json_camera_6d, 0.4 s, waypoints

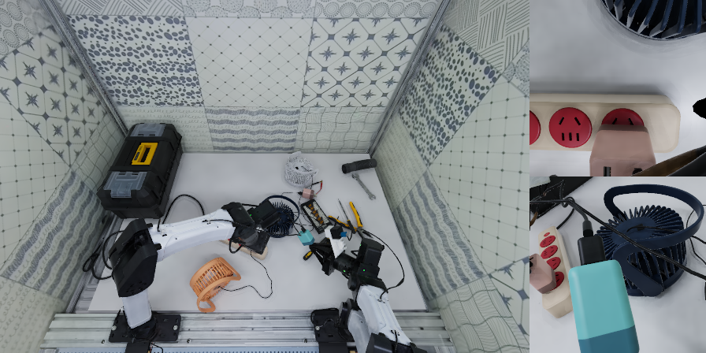R 163 237 815, -73 -27 63, 68 -29 67, 6. L -44 223 831, 5 44 90, 92 34 -22, 64. Camera 884, 0 -62 -78
{"right": {"position": [0.163, 0.237, 0.815], "rotation": [-0.005, -0.917, -0.398, 0.684, -0.294, 0.667], "gripper": 0.006}, "left": {"position": [-0.044, 0.223, 0.831], "rotation": [0.398, -0.834, 0.381, 0.916, 0.338, -0.218], "gripper": 0.064}}

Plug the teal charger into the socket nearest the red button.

{"right": {"position": [0.163, 0.237, 0.815], "rotation": [-0.005, -0.917, -0.398, 0.684, -0.294, 0.668], "gripper": 0.000}, "left": {"position": [-0.041, 0.180, 0.761], "rotation": [0.376, -0.833, 0.406, 0.916, 0.267, -0.299], "gripper": 0.065}}
